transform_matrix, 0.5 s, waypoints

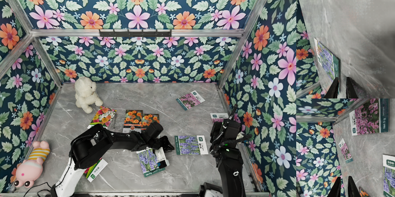R 296 -388 174, 81 -22 -54, -52 14 -84, 14. L 246 -180 17, 1 -78 -63, 0 63 -78, 15. Camera -118 -56 885, 63 0 -77, 0 -100 0
right matrix: -0.261 -0.519 0.814 0.296 -0.965 0.143 -0.218 -0.388 -0.003 -0.842 -0.539 0.174; gripper: 0.014
left matrix: -1.000 -0.005 0.006 0.246 -0.007 0.627 -0.779 -0.180 0.000 -0.779 -0.627 0.017; gripper: 0.015

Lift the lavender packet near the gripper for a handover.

right gripper: 0.015
left matrix: -1.000 -0.015 0.020 0.245 -0.025 0.629 -0.777 -0.206 -0.001 -0.778 -0.629 0.007
